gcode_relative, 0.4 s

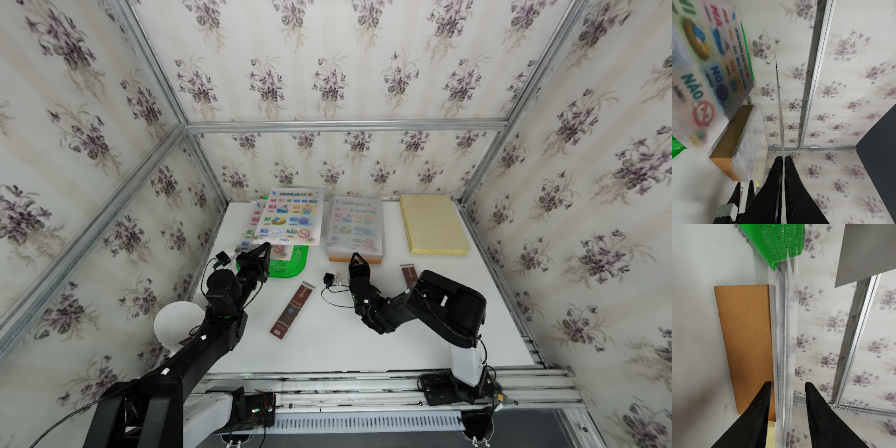R 383 -67 92, 99 -2 -13, 13 0 99, 35. L 373 208 222, 92 -38 -2, 2 -1 100, 2. Camera -40 43 786, 65 -6 -76, -10 -99 0

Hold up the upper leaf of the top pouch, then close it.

T1 G91 G1 X-0.5 Y0.1 Z0.1 A0.0 B0.0 C0.0 S36.1
T2 G91 G1 X0.0 Y0.0 Z-0.3 A0.0 B0.0 C0.0 S0.0
